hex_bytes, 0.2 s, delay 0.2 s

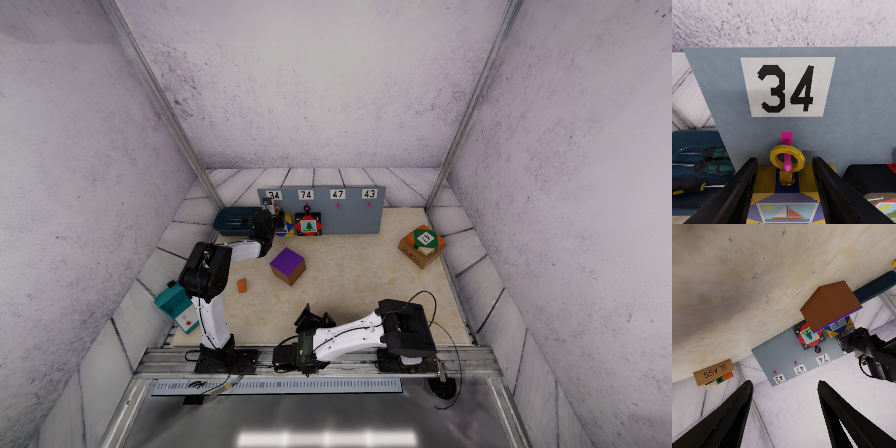R -70 757 269, -3 50 87, -86 -46 23, 64. L -280 714 703, -3 22 98, 100 -1 3, 55. Camera 893, 0 75 66, 100 0 0

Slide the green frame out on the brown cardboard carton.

8008008008008008004138088017477EC7FF80C5F0
